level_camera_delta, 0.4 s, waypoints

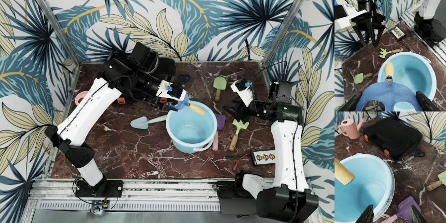R 224 659 409, -65 55 53, 66 6 75, 46. L 26 569 374, 80 60 -8, -39 41 -83, 70. Camera 940, -2 87 50, 100 2 0

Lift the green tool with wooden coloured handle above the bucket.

R557591467464572490500 L516514438554516542485
